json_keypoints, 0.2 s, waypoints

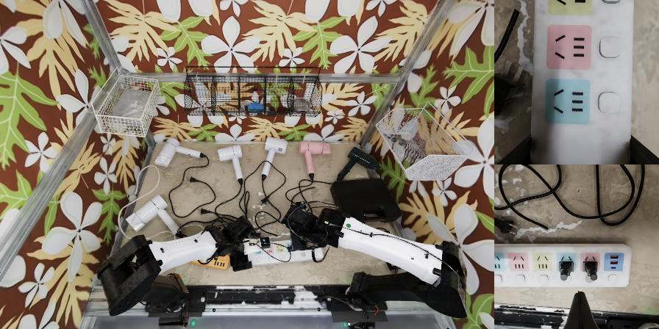R 159 -122 125, 24 2 -97, 9 -100 1, 0. L 142 61 27, 5 -41 -91, -99 -12 0, 78. Camera -108 68 887, 62 -1 -78, -1 -100 0
{"right": {"points": [129.8, -123.6, 241.6, 158.1, -111.8, 125.1, 159.8, -131.7, 125.2]}, "left": {"points": [135.4, 110.1, 136.2, 92.7, 55.0, 26.9, 190.4, 66.4, 27.3]}}

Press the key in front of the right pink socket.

{"right": {"points": [129.8, -126.2, 242.0, 159.3, -114.2, 125.9, 161.0, -134.1, 126.0]}, "left": {"points": [135.4, 110.1, 136.2, 96.0, 55.4, 26.9, 187.1, 66.0, 27.3]}}
